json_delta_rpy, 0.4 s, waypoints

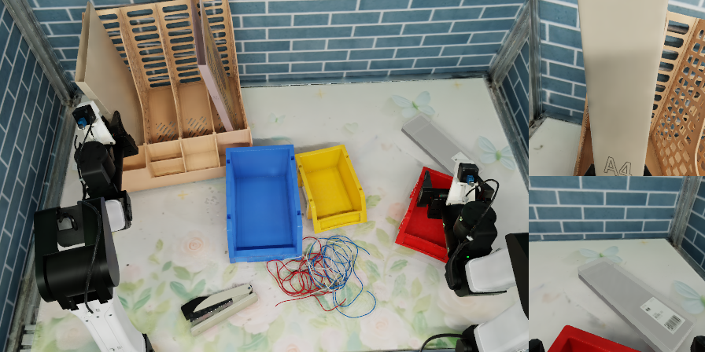R 367 -329 114, 97 -16 -16, -15 -99 7, 88. L 510 385 181, 100 8 -5, 9 -97 20, 20. Camera -138 77 979, 52 -1 -85, -4 -100 -1

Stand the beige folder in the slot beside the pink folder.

{"right": {"position": {"x": 0.0, "y": 0.0, "z": 0.1}}, "left": {"position": {"x": -4.4, "y": -0.3, "z": 13.1}, "rotation": {"roll": 1.7, "pitch": -0.7, "yaw": 0.8}, "grip": 0.00}}
